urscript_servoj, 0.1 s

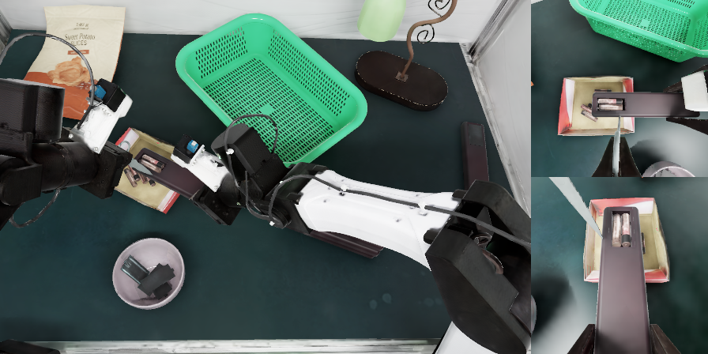R joints 48 107 67 -5 -8 -9, 306 79 85, 34 61 -72, 87 -49 0, 47. L joints -13 69 56 -38 13 12, 311 196 182, 54 -35 -77, -50 -87 5, 4. Camera -7 6 728, 47 -5 -88, -1 -100 5
servoj([0.8441, 1.8741, 1.1669, -0.0953, -0.1467, -0.1544]) # right
rq_move(122) # right
servoj([-0.2347, 1.2117, 0.9711, -0.6565, 0.2271, 0.2031]) # left
rq_move(244) # left

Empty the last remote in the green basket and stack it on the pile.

servoj([0.8404, 1.8876, 1.1385, -0.0208, -0.1408, -0.1408]) # right
rq_move(254) # right
servoj([-0.2529, 1.2096, 0.9460, -0.5329, 0.2074, 0.1832]) # left
rq_move(255) # left
